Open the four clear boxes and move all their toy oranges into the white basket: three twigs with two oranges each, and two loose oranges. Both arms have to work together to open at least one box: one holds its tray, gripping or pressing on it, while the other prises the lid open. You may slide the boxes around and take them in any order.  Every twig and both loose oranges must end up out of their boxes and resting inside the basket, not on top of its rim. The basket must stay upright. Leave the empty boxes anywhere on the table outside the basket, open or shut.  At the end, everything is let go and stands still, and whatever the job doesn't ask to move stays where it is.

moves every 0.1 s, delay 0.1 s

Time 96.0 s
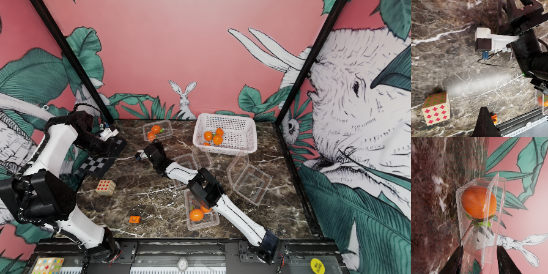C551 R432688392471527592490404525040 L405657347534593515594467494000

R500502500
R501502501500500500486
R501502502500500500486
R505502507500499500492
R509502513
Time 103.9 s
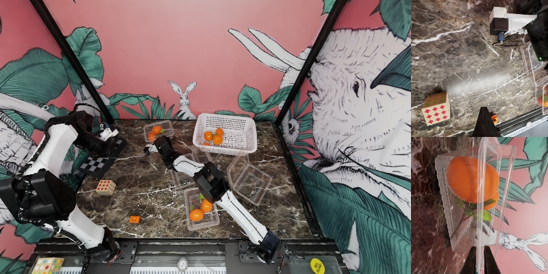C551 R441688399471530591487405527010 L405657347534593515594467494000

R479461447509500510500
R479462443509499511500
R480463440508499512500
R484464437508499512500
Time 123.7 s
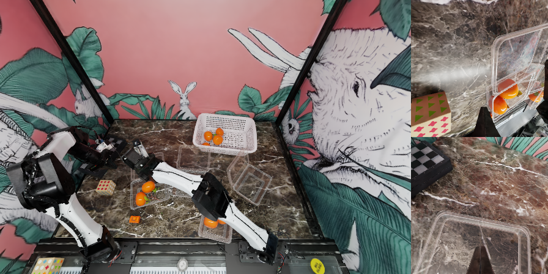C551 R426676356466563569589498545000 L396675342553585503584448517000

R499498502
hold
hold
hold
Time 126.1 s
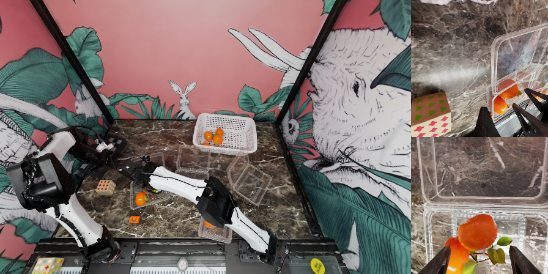C551 R435683324473592528594519527070 L396675342552585503584448517000

R501489499
R500491501
R500495501
hold
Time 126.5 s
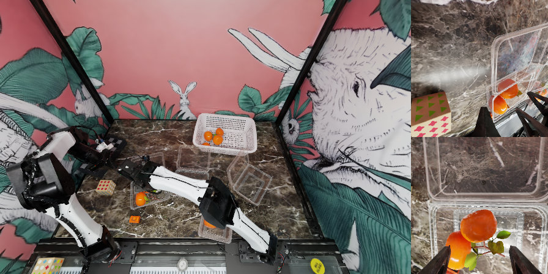C551 R436680323472592528594520527070 L396675342552585503584448517000

hold
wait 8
R500505500
R499508499500499499500
R497519502
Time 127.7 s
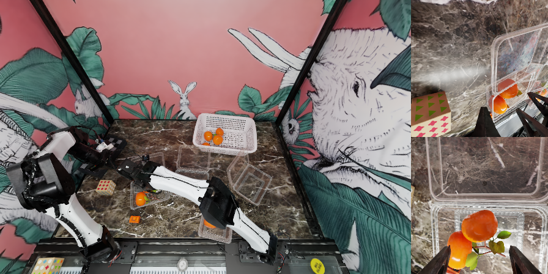C551 R436680323472592529594521527070 L396675342553585503584448517000

R493529504499498499500
R491540507
R489551509499498498500
R492550507498498496495
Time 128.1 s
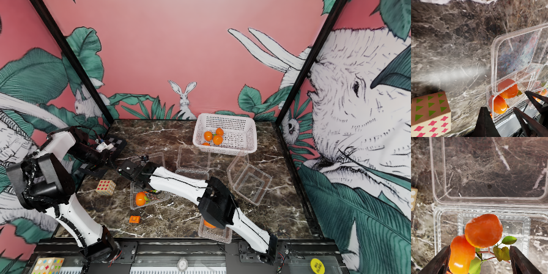C551 R433683324469590529593523527070 L396675342553585503584448517000

R496543505498498496495
R499529504499498497494
R499519503499499498494
R500518502499499498494
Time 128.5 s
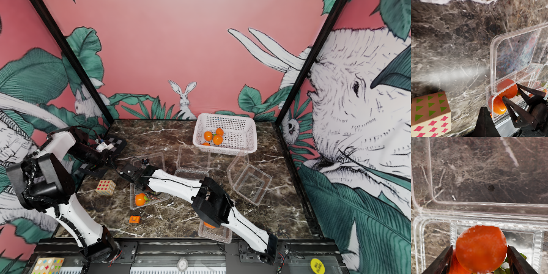C551 R431690325470591529593522528062 L396675342553585503584448517000

R501519501499499497494
R501519501499499497494
R502519501499499497494
R502518501498499497494
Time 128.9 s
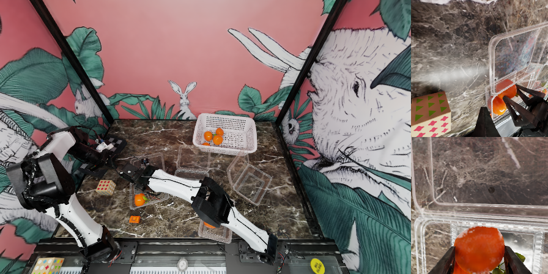C551 R431691325469591529593522528054 L396675342553585503584448517000

R503516500498499497494
R503509499499499497494
R503504499499499498494
R503484499500500499495
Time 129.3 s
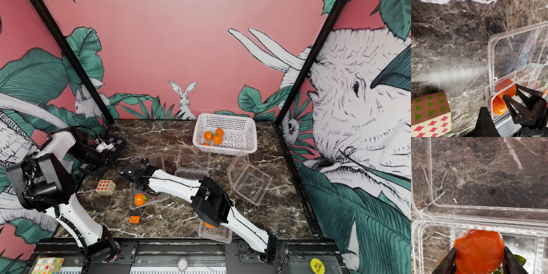C551 R431691325469591529593523529050 L396675342553585503584448517000

R504465499501500501495
R503453499501500503507
R502444499502500505500
R501448500502500505500
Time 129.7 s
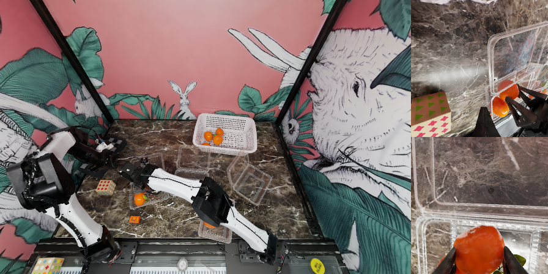C551 R431689325470591528593521529050 L396675342553585503584448517000

R501454500503500505500
R501460500502500505500
R501465500502501505500
R500464500503501505500
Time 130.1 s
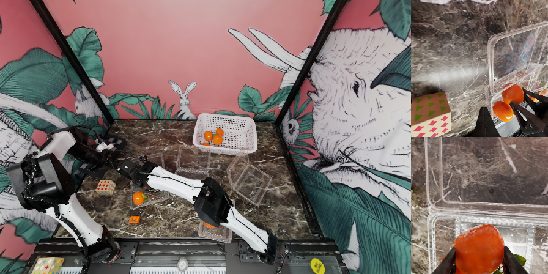C551 R431685325471591528593521530050 L396675342553585503584448517000

R499464501503501506500
R498464501503501506500
R498465501503501506500
R498471501503501505500
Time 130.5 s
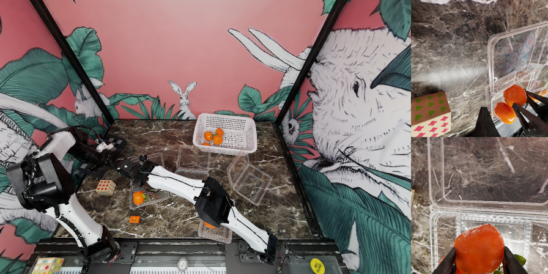C551 R432682325470591528593522530050 L396675342553585503584448517000

R499485501502501503500
hold
R501508501
R501510500
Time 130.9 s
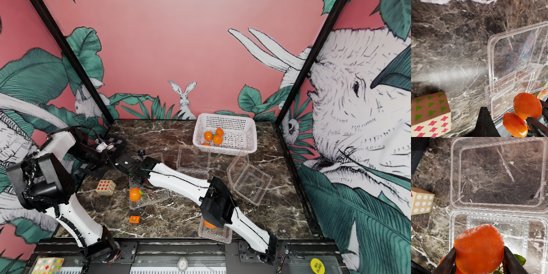C551 R431674325465588531592526530050 L396675342553585503584448517000

R501509500
R501509500
R501509500
R501509500
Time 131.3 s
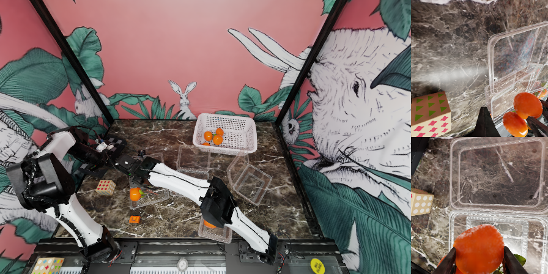C551 R431674326465588531592526529050 L396675342553585503584448517000

R500508500
R499507500
R499505500
R499505500
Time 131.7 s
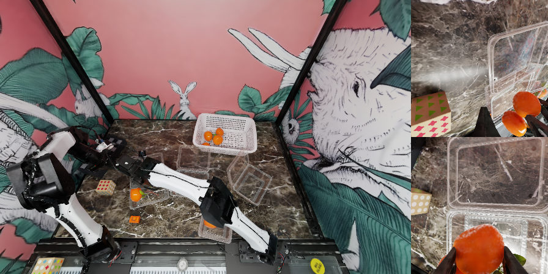C551 R432675325466589531592525529050 L396675342553585503584448517000

R503501501499499499500
R507496501498498499500
R521480509497497499500
R535466517495497499500
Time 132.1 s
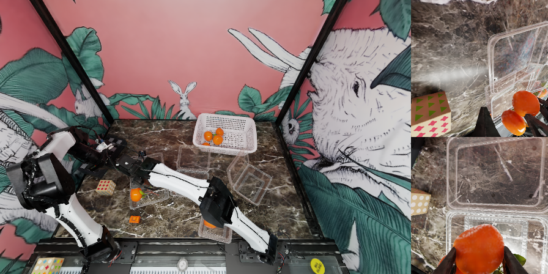C551 R432675326466589531592525529050 L396675342553585503584448517000

R549448531497498502500
R555429539499499506500
R556418541503499510500
R554420540505498511500
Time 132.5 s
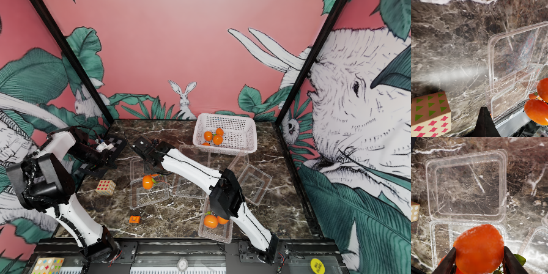C551 R446667339468590529594525524050 L396675342553585503584448517000

R553428539506498511500
R553435539507497510500
R554440542509497510500
R554439544512497510500
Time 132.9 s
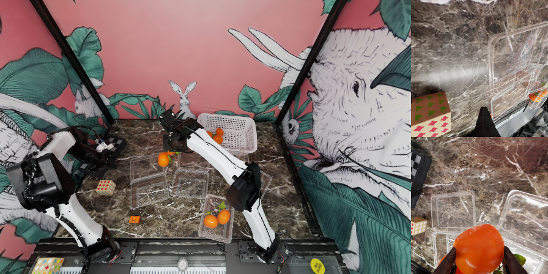C551 R465650357463586535593532520050 L396675342553585503584448517000

R556441546514496510500
R556443549516496510500
R556451550517494509500
R556458551518493507500
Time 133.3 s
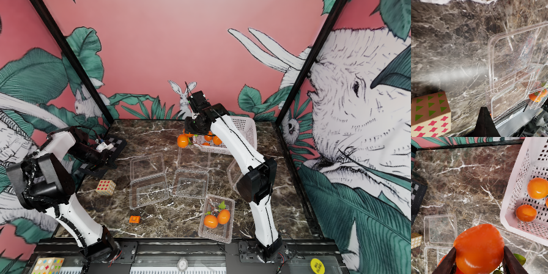C551 R486641376461580544592535518050 L396675342553585503584448517000

R555474550517492505500
R554489550515491503500
R550515546510490501500
R548536543505489500500
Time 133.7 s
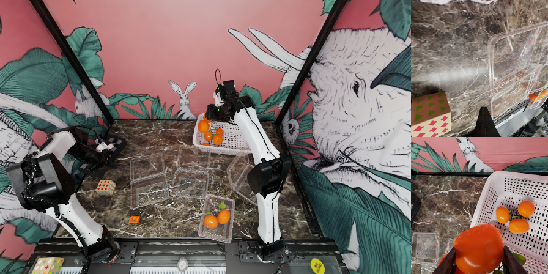C551 R510637394459573555591535520050 L396675342553585503584448517000

R541552533501488500500
R537562524497487500500
R529569511494487501500
R523572503492487502500
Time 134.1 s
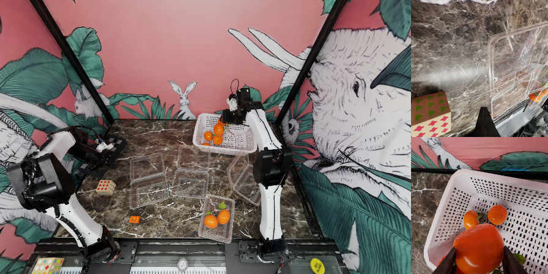C551 R528658404460577549592534522049 L396675342553585503584448517000

R513568495491489503500
R506562494491491504500
R497544494494492504500
R492530496497494504500
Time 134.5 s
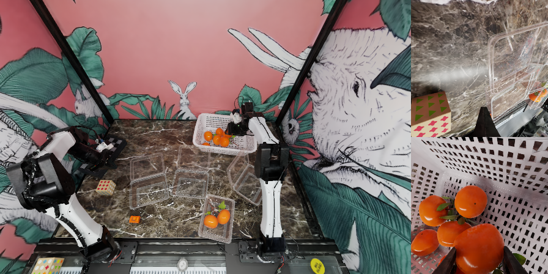C551 R536683403458584535591537521049 L396675342553585503584448517000

R490513498500495504537
R490503500502495505537
R491499501502495504521
R491500499501496504500
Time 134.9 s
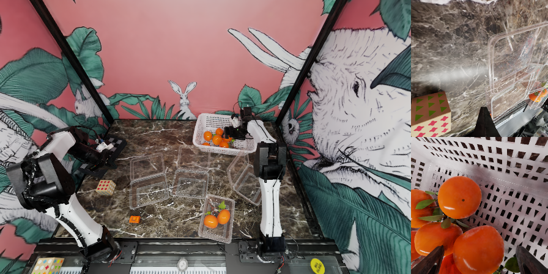C551 R536689403457584533590537521085 L396675342553585503584448517000

R492500498501496504500
R492499498501496504500
R492498498500496504500
R492497498500496504500
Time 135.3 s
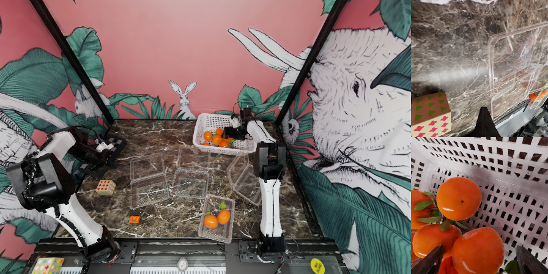C551 R536690403457584533590538522086 L396675342553585503584448517000

R494497498500497503500
R496497499500498502500
R497497499
R499498499
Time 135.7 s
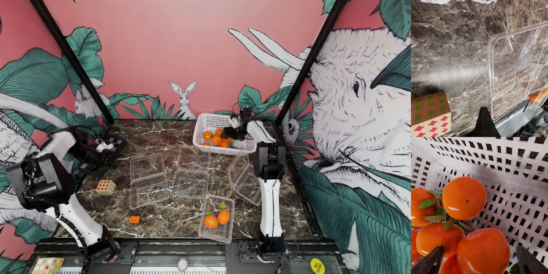C551 R534690402454583532588540524086 L396675342553585503584448517000

hold
hold
R501498501
hold
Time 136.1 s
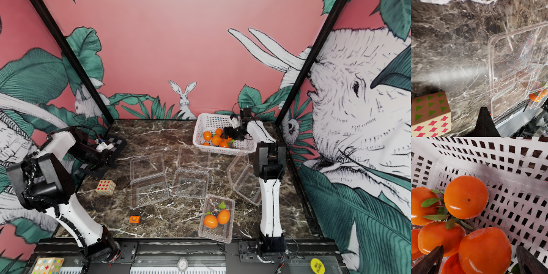C551 R534689402453582532588541524086 L396675342553585503584448517000

hold
hold
R500502499
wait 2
R503496499
R506491498
R513477496
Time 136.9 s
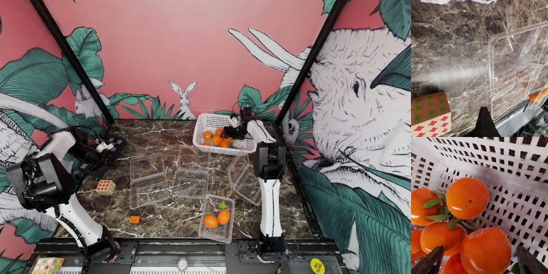C551 R534689402453582532588541524086 L396675342553585503584448517000

R517462496
R519462498502501498500
R517469499503503497500
R518482504504510490500
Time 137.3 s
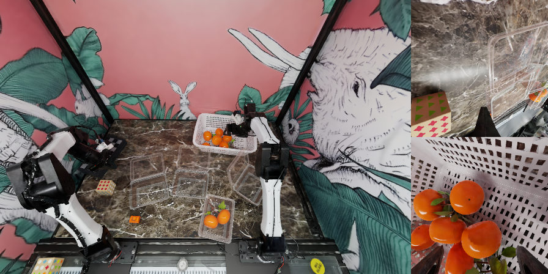C551 R538683403454583532589540524086 L396675342553585503584448517000

R523485511506518482500
R531484521510527475500
R535481530514532470500
R534484530515530472500
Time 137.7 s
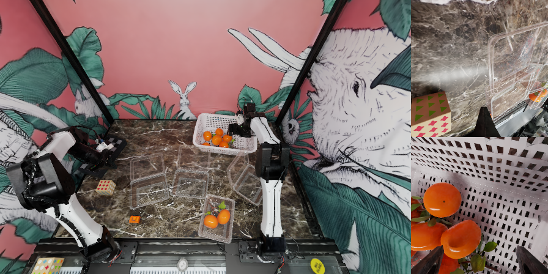C551 R545685405474589538597524511086 L396675342553585503584448517000

R533488526514527476500
R532490519511520484500
R530493512508514490500
R530494508506509494500
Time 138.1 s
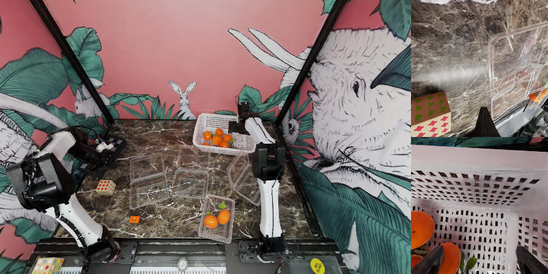C551 R551684411501587549600503493086 L396675342553585503584448517000

R530495505504506496500
R534492505504505497500
R535491505504504498500
R529491504504502498500
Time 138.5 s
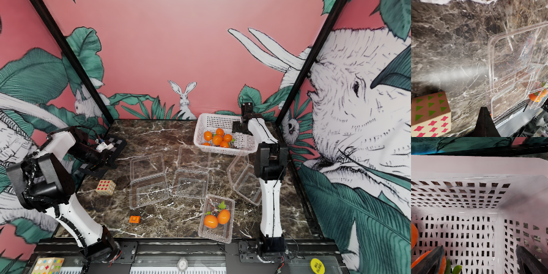C551 R558685412505587550599501488086 L396675342553585503584448517000

R525492503503501498500
R517492503503501498500
R511492502
R507492502
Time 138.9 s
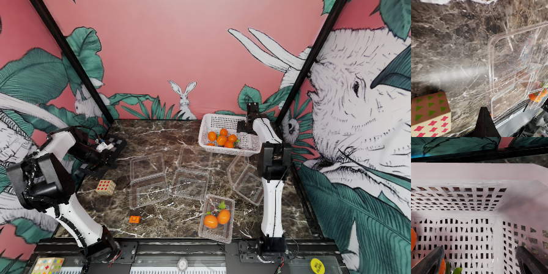C551 R564685413506586550599500487086 L396675342553585503584448517000

R506492502
R506492502
R506492502
R506492502
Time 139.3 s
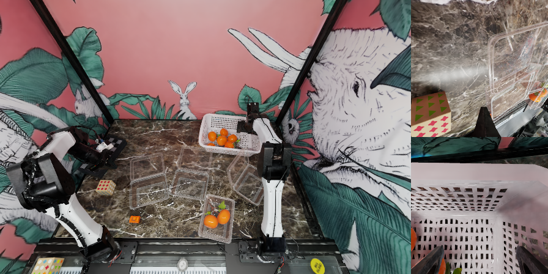C551 R565685413506586551599500488086 L396675342553585503584448517000

R506492501
R505491501
R503491501
R501491501
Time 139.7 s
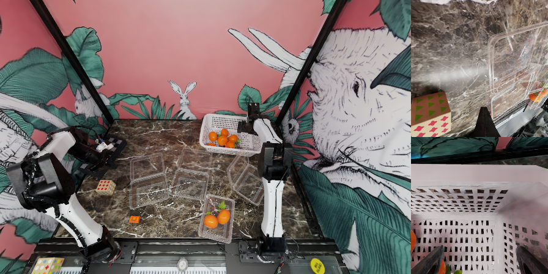C551 R566685413507586551599500487086 L396675342553585503584448517000

R500492501
R499494501
R498497500
R498499500
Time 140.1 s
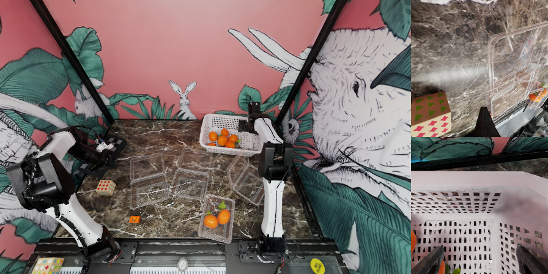C551 R567683413508585552599499486086 L396675342553585503584448517000

R498499500
R498500500
R498500500
R498500500
R498500500
hold
R497491498 L501494498502501501500
R495482495 L502489495505502503500
R491457484498500501500 L513476485512508506500
R488434474497500501500 L525462475520513508500
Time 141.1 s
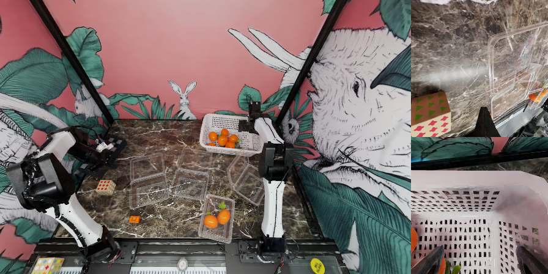C551 R567681412508585551599499486086 L396675342552585503584448516000

R484424464498498503500 L547459467527521507500
R483429456499497504500 L565463469531528505500
R485448440496496505460 L578479473532534500500
R487467431493496506460 L583489479531537496500
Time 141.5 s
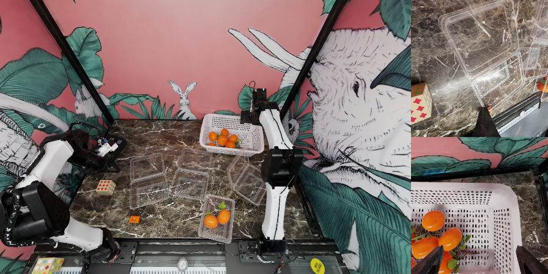C551 R563654403507583556599500488077 L412663331548587513588454487000

R487481425491495505460 L584497483531540492500
R486483426492495504460 L586500485532541489500
R485485425494493503463 L586503485532542486500
R484487424496492502484 L586504485532542484500
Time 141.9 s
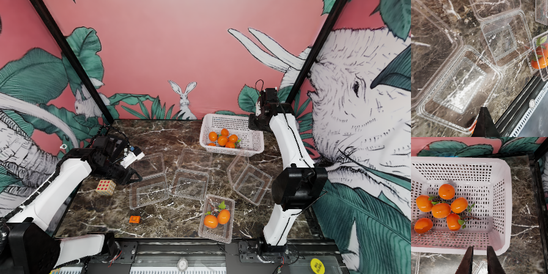C551 R561642380502585553600504491008 L439664320558581510569457442000

R483496422496490501500 L586504486533542482500
R482502423496489500500 L587504485535542480500
R480513425496486498500 L587506483536541478500
R479521426495485497500 L587509482536539477500
